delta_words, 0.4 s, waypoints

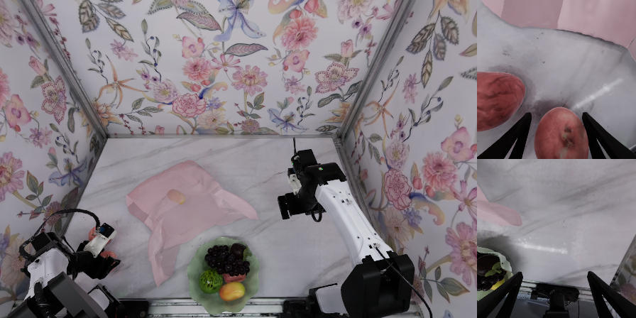R 190 713 382, -2 99 15, 98 -1 18, 92. L -423 848 288, 25 87 43, 87 -1 -49, 74. Camera 884, 0 77 64, 100 -1 0

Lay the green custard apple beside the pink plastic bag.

R right 0 tipaway 0 close 1 L right 15 up 108 near 8 tipnear 1 cw 5 tipleft 1 open 1
